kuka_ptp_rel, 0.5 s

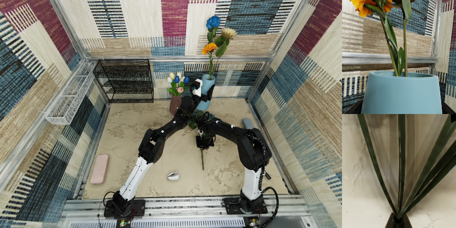R joints 26 114 79 -56 -6 29, 310 -128 14, -9 9 -99, -6 -100 -8, 8. L joints -39 145 126 43 0 -4, 553 -143 332, 71 -58 40, -65 -75 7, 78. Camera -85 59 870, 62 0 -78, -2 -100 -2

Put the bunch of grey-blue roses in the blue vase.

R: PTP_REL {A1 -0.29, A2 -7.16, A3 -6.79, A4 1.57, A5 1.27, A6 10.75}
R: GRIP(0.0)
L: PTP_REL {A1 0.00, A2 0.00, A3 0.37, A4 -0.01, A5 0.00, A6 0.00}
L: GRIP(37.4)
